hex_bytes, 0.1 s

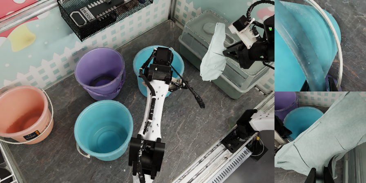R 309 585 513, -57 62 54, 68 -1 73, 9. L 82 788 514, 4 89 45, -12 45 -89, 17. Camera 962, 0 86 52, 100 0 0

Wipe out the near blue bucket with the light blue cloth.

800800800800800800FFF7F37FC8208017FD80EF72
